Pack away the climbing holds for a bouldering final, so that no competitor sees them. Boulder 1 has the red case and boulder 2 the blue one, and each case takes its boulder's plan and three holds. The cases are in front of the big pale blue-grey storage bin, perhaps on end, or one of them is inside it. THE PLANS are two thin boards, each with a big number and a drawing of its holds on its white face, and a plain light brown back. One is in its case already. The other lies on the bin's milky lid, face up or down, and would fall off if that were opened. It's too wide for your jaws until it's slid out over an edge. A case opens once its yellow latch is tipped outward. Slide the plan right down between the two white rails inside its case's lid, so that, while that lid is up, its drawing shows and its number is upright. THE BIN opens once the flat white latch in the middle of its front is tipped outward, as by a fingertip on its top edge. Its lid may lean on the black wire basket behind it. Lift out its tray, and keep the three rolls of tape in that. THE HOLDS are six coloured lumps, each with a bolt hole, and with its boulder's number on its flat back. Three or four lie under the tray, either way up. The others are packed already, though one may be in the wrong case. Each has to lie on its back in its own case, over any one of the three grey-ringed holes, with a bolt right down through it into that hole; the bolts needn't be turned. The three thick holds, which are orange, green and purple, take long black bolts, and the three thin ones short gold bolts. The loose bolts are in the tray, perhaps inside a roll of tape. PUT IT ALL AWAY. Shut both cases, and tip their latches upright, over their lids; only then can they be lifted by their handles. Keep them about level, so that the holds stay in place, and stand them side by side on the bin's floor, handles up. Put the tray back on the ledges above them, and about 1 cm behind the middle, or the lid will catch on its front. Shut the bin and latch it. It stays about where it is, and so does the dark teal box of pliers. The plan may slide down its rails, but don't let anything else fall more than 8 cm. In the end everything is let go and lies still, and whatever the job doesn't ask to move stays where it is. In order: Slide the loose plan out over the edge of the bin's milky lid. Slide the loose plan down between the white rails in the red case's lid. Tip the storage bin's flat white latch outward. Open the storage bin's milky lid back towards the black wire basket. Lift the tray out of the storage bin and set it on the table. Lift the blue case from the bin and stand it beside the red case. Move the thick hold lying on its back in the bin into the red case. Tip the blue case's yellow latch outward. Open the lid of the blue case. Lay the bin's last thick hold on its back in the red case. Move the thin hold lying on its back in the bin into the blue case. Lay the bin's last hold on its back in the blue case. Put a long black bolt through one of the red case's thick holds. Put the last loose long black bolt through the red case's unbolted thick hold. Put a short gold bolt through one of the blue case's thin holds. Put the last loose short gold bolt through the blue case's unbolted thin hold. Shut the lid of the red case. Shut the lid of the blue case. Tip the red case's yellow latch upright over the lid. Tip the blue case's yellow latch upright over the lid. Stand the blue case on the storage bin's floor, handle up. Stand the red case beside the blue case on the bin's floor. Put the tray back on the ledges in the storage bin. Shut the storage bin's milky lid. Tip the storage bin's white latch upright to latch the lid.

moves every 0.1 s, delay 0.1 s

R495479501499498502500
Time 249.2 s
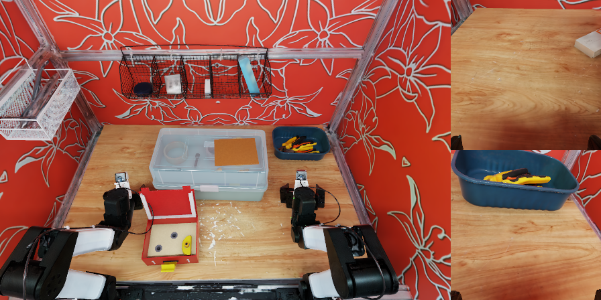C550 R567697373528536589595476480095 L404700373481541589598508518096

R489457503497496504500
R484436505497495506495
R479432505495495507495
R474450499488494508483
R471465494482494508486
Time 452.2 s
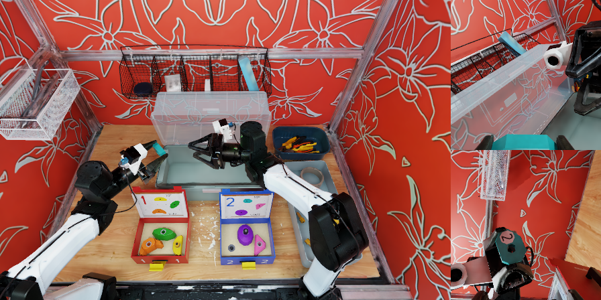C550 R472642372402508517511598518055 L448637369572492568565541436049

R545502496500500482495 L520509482490502514490
R546503493500499482495 L518517484487501515490
R546505491500499482500 L517524485485501517490
R547508490499499483494 L516526484484501517490
R547510488498499483494 L515525483485501517490
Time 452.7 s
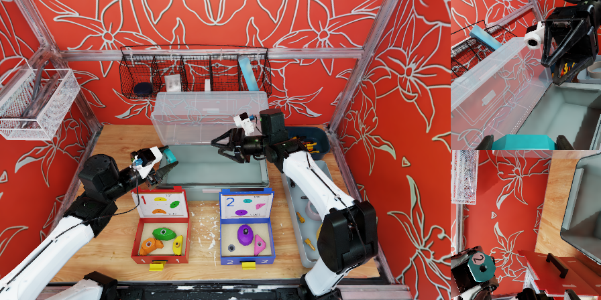C550 R490644376407530521533593517050 L457636362576509564555543429049

R546510487498499483500 L515523481485501517490
R546512488498499482494 L514523481486501517490
R545517490497500481494 L514523481486501517490
R546522493496501481500 L514527482486500518490
R546526495495501481494 L513529483486500518490
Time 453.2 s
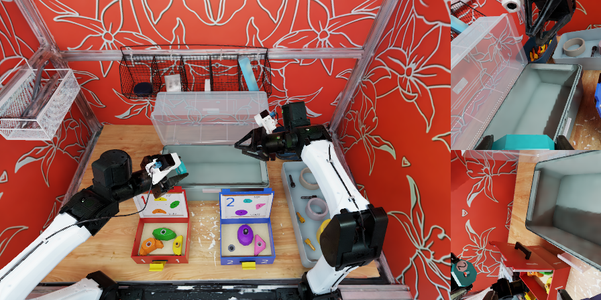C550 R509645376415547524552584517041 L466640354575531558544542421049

R546526496495501481494 L512529483486500518490
R546523497496500481500 L512527483487500518490
R545522499496500481494 L512527483487500518490
R544522500496500481494 L512527482487500517490
R543523501496501481500 L511528483487500517490
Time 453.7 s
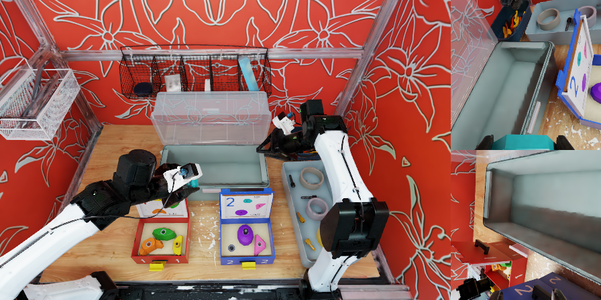C550 R526652378429565526569571513032 L474647347568554550532539414049

R542526502495501481494 L510529483487499517490
R542527504495501481494 L510529483487499516490
R541528505495500481500 L510529483487498516490
R540530506495500481494 L509529484487498516490
R538531506496500481494 L510529484487498517490
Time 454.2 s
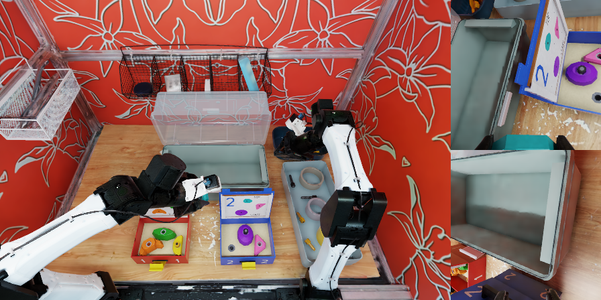C550 R542661382445580526584554510024 L481655340557572540522533408049

R537531506496501481500 L509529484487498517490
R535533508497501481500 L509530484487499517490
R534536510498502481500 L509531484487499517490
R532538511498502482500 L508530485487499517490
R530542511497502482500 L510531485487499518490
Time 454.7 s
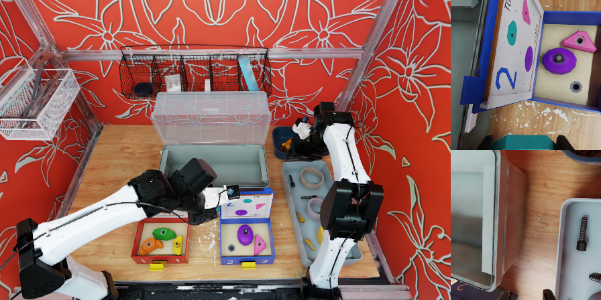C550 R553671386463589525593536509021 L487663336544585529516525404049

R529544512497502482500 L510531485487499519490
R526540511497502483500 L508529485488499518490
R518541507497502488500 L507534483486499520490
R511541505498501492500 L507537482485499523490
R506531502498501496500 L503530485488499519490
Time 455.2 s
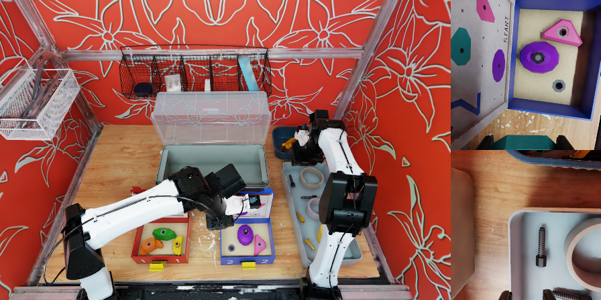C550 R562687390482596523598517506021 L497674332525595516510514402049

R503519501 L499532485488499519490
R502508501 L493529484488499518490
R501504498 L497527486488499517490
R501505496 L494524486490499515490
R500505494497501499500 L491523486491499511490
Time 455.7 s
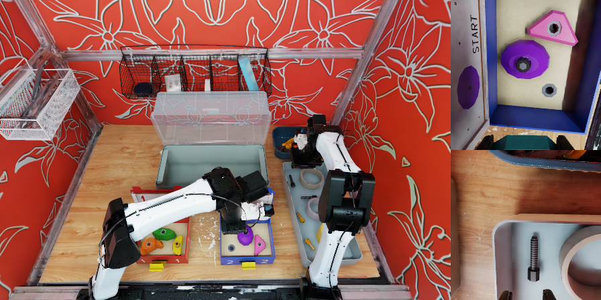C550 R563692392484596525599515506021 L502683330509599508507507401049

R500505494497500500500 L489519488493499508490
R500504495 L489518489494499506490
R499502497 L489521489494499506490
R499502497 L491520490494499506490
R499502498 L493517491495499504490
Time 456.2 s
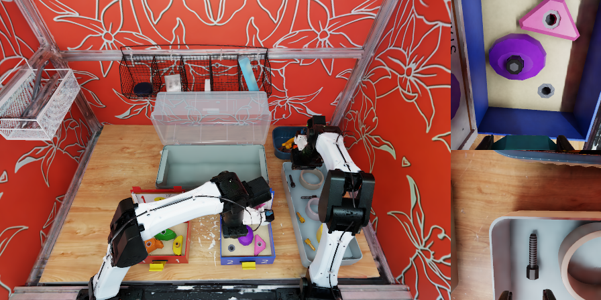C550 R564693391485596523599514505020 L501688329503600505506505400049

R500501499 L494516492495499504490
R500501499 L493518491495499504490
L493514491495499504490
L492513491495499504490
L492509491495499504490
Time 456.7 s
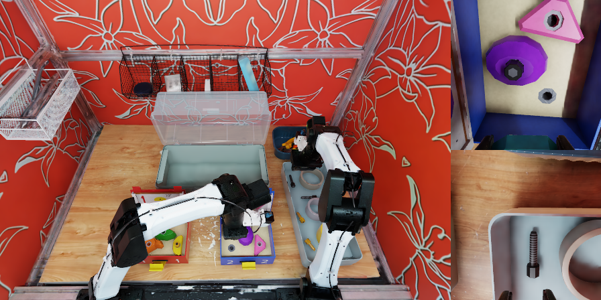C550 R564693391485596522599515505020 L501691329503600505506505400049

L492509490495499505490
L491509490494499505490
L491509490494499505490
L493508491495499504490
L493508493496499504490
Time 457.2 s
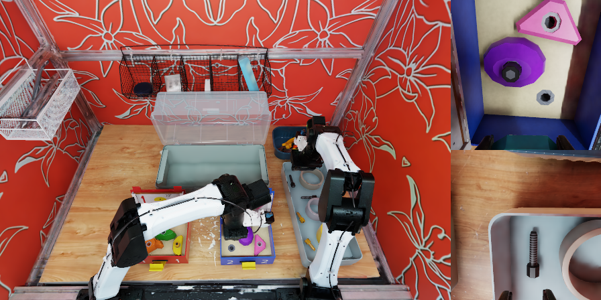C550 R564693390485596522599515505020 L501691328504600504507503400049

L494506495497499503490
L496505497
L498503499
hold
hold
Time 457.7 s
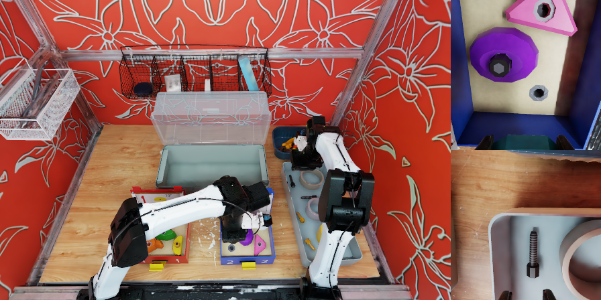C550 R564693390485596522599515505020 L500693327501600500508500400049

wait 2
R500507502 L503507501
R500515503500501500500 L506515501
R500515501 L506523501
R500513499 L506527501
R500506499 L506526502
R500502501 L508525503502499497490
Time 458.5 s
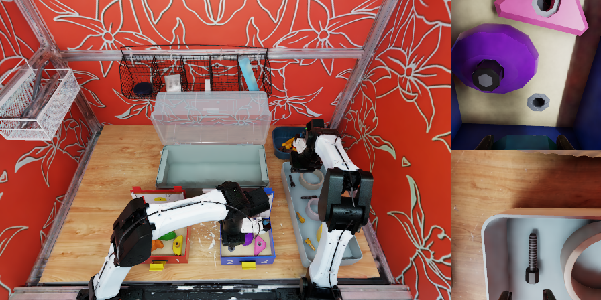C550 R564697390485597521599515505020 L499701326497600499508499400049

R500510504 L509523503502500496490
R500518507 L509522503502500496490
R499527506 L507520503502500496490
R499530504 L507517503502500496490
R498523501 L507511503502500497490
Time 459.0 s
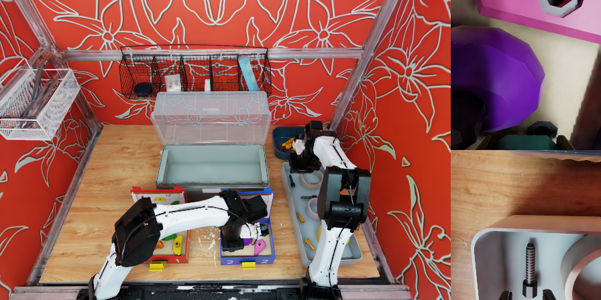C550 R564702392485597521599515505020 L498710326498600499508499400049

R498515502 L507505503502500497490
R498511503 L504504501
R498512502 L504504501
R498514501 L504504502
R498511500 L504504502
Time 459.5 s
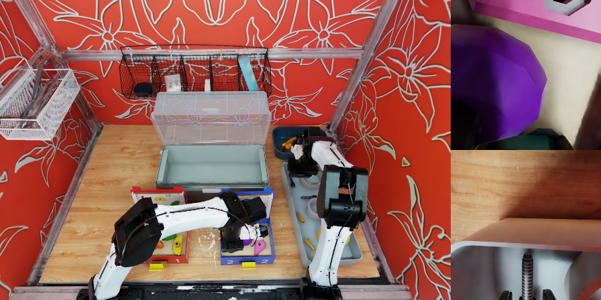C550 R564707392485596521599515505020 L498712326498600499509499400049

R497510500 L504504502502500498514
R497510500 L504504502502500498510
R497510500 L504504502502501498507
R497511500 L504504504502500497500
R497511500 L504504504
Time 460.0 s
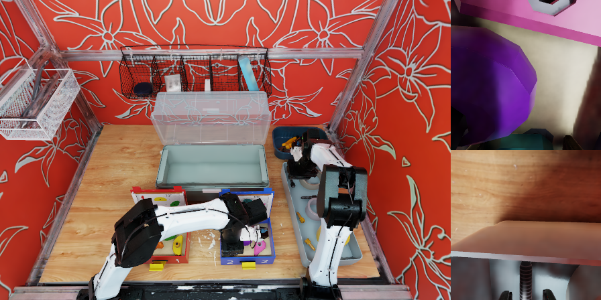C550 R564710392485596522599515505020 L498712324498600499508499400059

R497511500 L504504504
R497509500 L504504504
R497506499 L504504504
R497505499 L504504504
R497504499 L504504504
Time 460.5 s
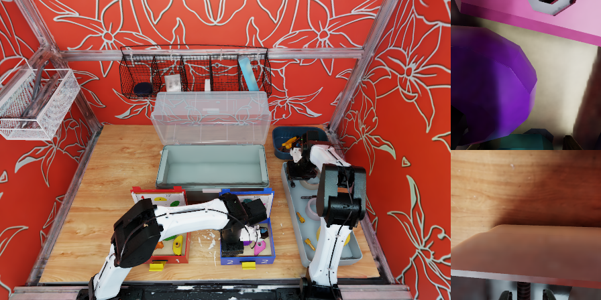C550 R564712392485596522599514505020 L498712324498600499508500400059

R497504499 L504504504
R497504498 L504504504
R497504498 L504504504
R498502499 L505503504
L504504504
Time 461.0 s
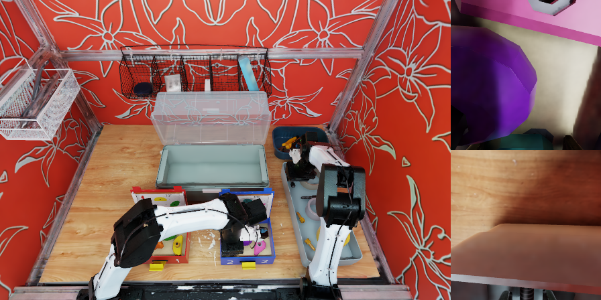C550 R563713392484596522599515505020 L498712324498600499508500400059

L504504504
L504504504
L504504504
L504504504
R501502501 L504504504
R501504501 L504503504
R501504501 L502498503
R501503500 L500492502
R501503500 L499485502
R501503500 L499478502
R501503500 L500469502
R501503500 L501460502
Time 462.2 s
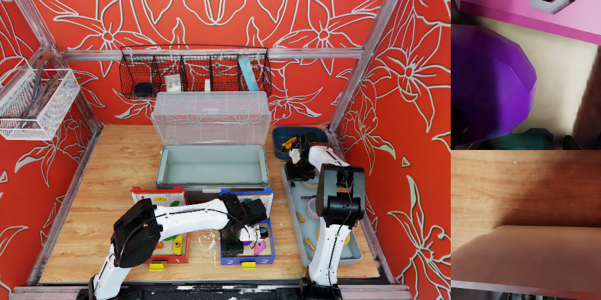C550 R563713392484596522599515505020 L498712324498600499508500400059

R501503499499500499480 L505450506503500495500
R501503499499500499480 L506444508504500493500
R500502498499500500492 L502444511507499490500
R500502498499500500492 L497445514509498488500
R500502498499500500492 L489448518512497485500
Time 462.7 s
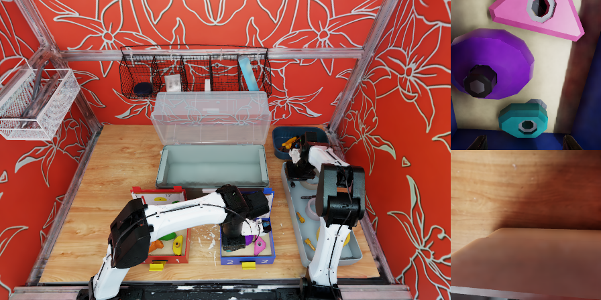C550 R563713392485596523599515505009 L500699325502600501508501400059

R500502498 L483452522514495482500
R500502498 L477457521516495481494
R500502498 L478458522518495479494
R500495495 L483454525521495477492
R499489491 L486450529522494475495
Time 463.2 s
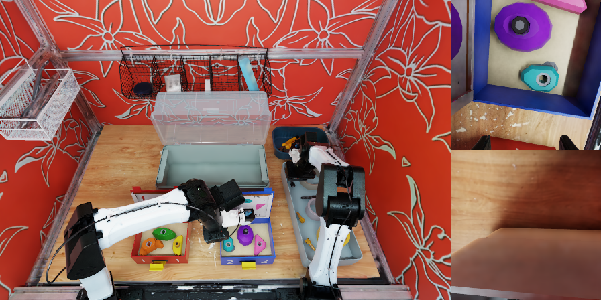C550 R563713392485596523599515505009 L489686328518598512515509402052

R499489491 L496459527519496480500
R500479490 L495459528519496480495
R500469489 L492458528520495480495
R501455493 L484453529522494478493
R503442500 L482444531524494475495
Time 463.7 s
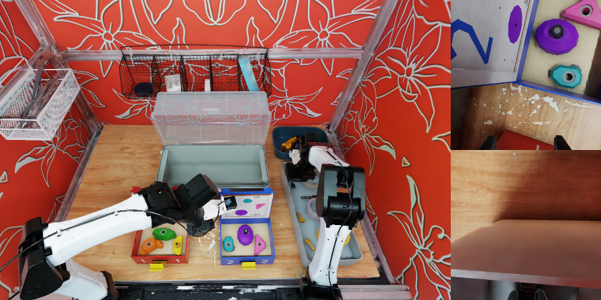C550 R563713391485597521599515504009 L483678333534590527524519405045

R501430506504501501492 L483440531526494474493
R498426503505502502492 L483442530525494474495
R483432491499507506492 L483444528525494475494
R469437482495511511492 L483444528525494475500
R457444480493513514492 L487447524524495476500
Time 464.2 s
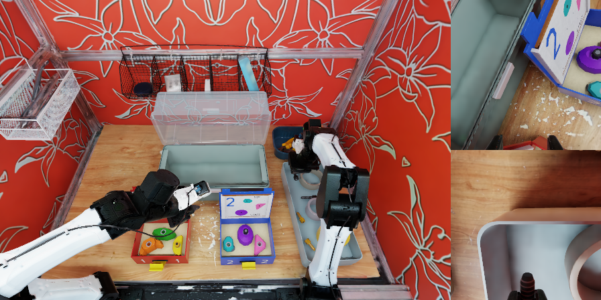C550 R562697391484597517599516500009 L471663341552569551541532415034

R453449478493514515492 L491449521523497477500
R459453481495514514492 L495453517521498479500
R460453482496514514492 L505463520518499484500
R460451484497514515492 L514471523515500487500
R460451486498513514492 L519478525512500490500
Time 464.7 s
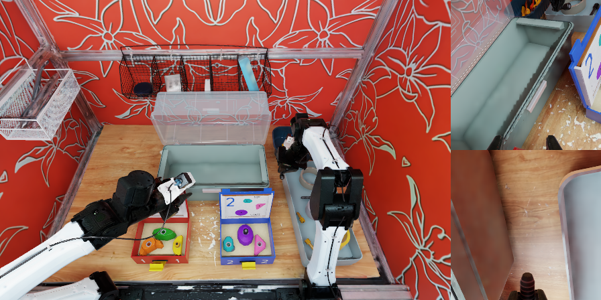C550 R548690385475596508595526485009 L466656346559551563552536422034

R458450485497513515492 L513480520510500492500
R457450484497513515492 L507477513510500493500
R459452484497513515492 L502473508510500493500
R458452484497513516492 L501474506510500493500
R457451484496513516492 L501476506509500494500
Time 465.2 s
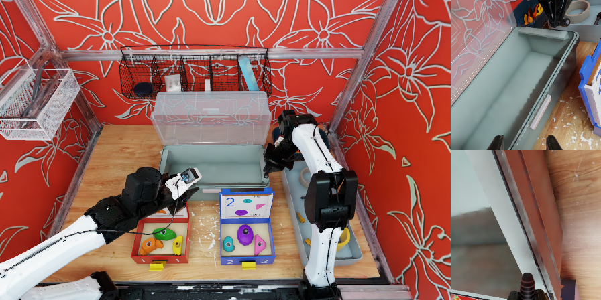C550 R532682380462593502587536467009 L471657351561547564552537423034

R459452486497512516492 L500477506509500494500
R457452485497512516492 L500478504508500495500
R456453484496513516492 L500482502506500496500
R458453485496512516492 L501489501504500497500
R457454486496512516492 L501495501
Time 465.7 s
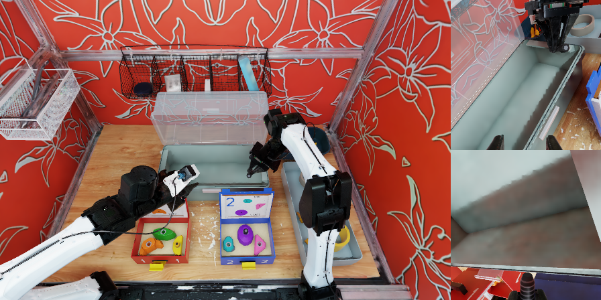C550 R516677375451587497576542451009 L471652352563539567554539426034

R456455487496512517492
R457455488497512517492 L500502500
R456456487496511517492 L499503500
R457459486495511517492 L499503500
R460463486495511517492 L499503500
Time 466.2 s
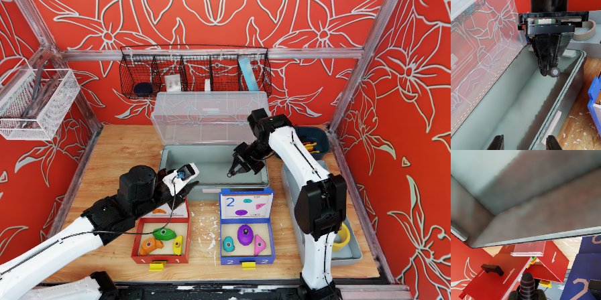C550 R502672371441580495565544438009 L471650353564537567555540426034

R471466489498508514492
R476465491499507513492
R479464494501506513492
R479466492501505512492
R481466491501504511492
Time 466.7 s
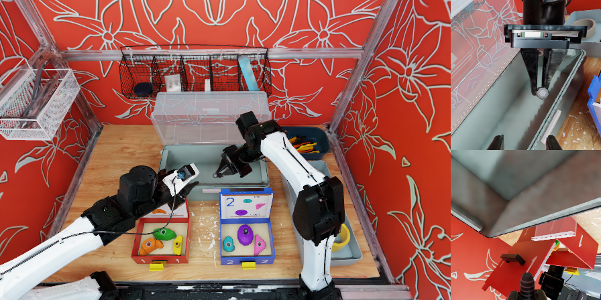C550 R490670368433574495552543426009 L471651353564538567555540426034

R483466493502503511492
R487466494503503510492
R488467494503502510492
R488467493504502510492
R488467492504501510492
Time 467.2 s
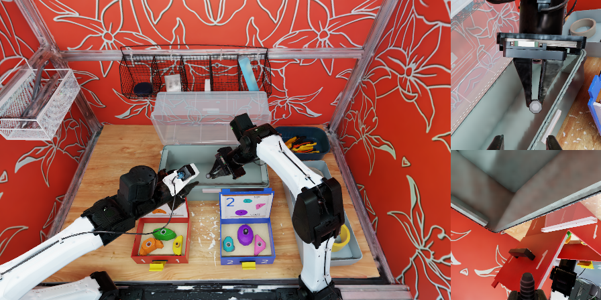C550 R485669367430571495547541422009 L471651353563538567555540426034

R490467492504501509492
R493466495505500508492
R496468495505500508492
R498468496506499507492
R498468496506499507492
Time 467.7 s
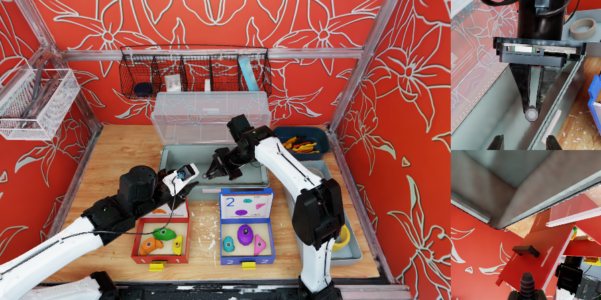C550 R482669366428569495544541420009 L471651353563538567555540426034

R498469495506499507492
R499471496506499507492
R499478498505499505492
R499490500502499503492
R499500502
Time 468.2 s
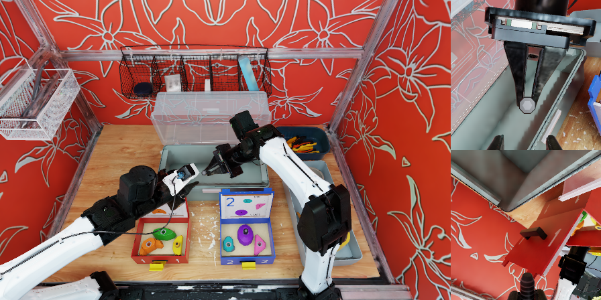C550 R482661364424564498542548423009 L471651353563538567555540426034

R499503503
R500503503
R500503503
R500504503
R500505502
